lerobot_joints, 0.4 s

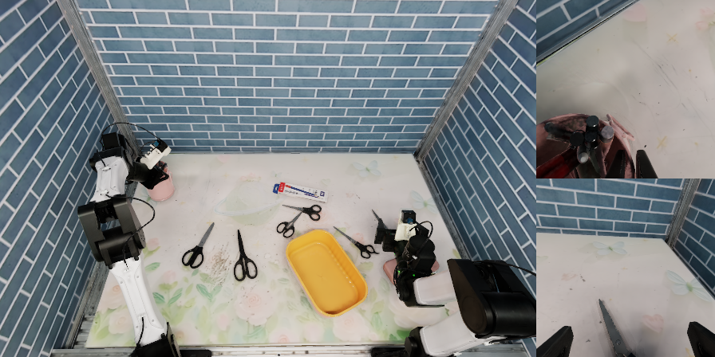R joints -1 89 11 65 8 -6, 358 -338 99, 96 -16 -23, -13 -98 14, 88. L joints 22 133 119 -53 35 52, 534 406 115, 50 -43 -76, -63 -77 2, 8. Camera -118 78 887, 64 -2 -77, -1 -100 2
{"right_j1.pos": -1.2, "right_j2.pos": 89.5, "right_j3.pos": 11.1, "right_j4.pos": 65.2, "right_j5.pos": 8.0, "right_j6.pos": -5.6, "right_grip.pos": 100, "left_j1.pos": 21.6, "left_j2.pos": 133.2, "left_j3.pos": 119.4, "left_j4.pos": -52.9, "left_j5.pos": 35.1, "left_j6.pos": 51.7, "left_grip.pos": 9}

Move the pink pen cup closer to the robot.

{"right_j1.pos": -1.2, "right_j2.pos": 89.5, "right_j3.pos": 11.1, "right_j4.pos": 65.2, "right_j5.pos": 8.0, "right_j6.pos": -5.6, "right_grip.pos": 100, "left_j1.pos": 21.4, "left_j2.pos": 132.2, "left_j3.pos": 126.3, "left_j4.pos": -59.5, "left_j5.pos": 35.0, "left_j6.pos": 50.0, "left_grip.pos": 0}
